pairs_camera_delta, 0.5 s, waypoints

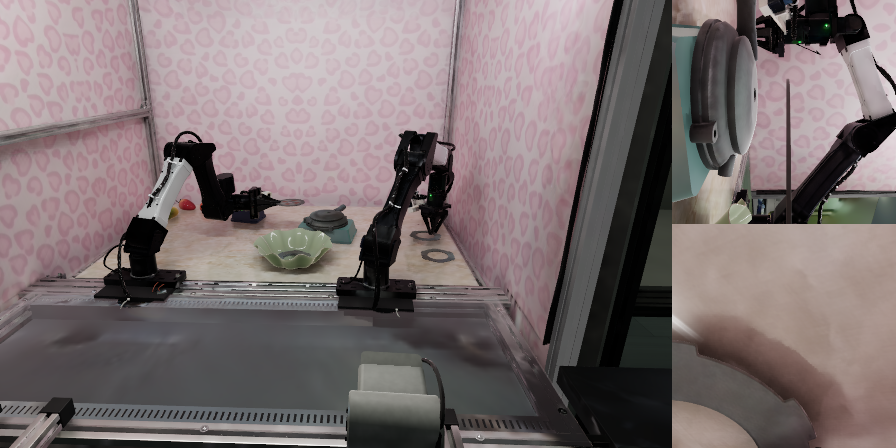R 330 21 1486, -2 95 30, 74 -18 64, 19. L -201 -72 1490, 100 1 -8, -2 -95 -30, 2. Camera 536, 0 -94 -33

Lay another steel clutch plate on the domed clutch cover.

R: position x=-5 y=-77 z=-37 rotation rx=+1.5 ry=+14.0 rz=+3.2 grip=-11 | L: position x=+0 y=+0 z=+0 rotation rx=+0.1 ry=+0.0 rz=+0.0 grip=-2
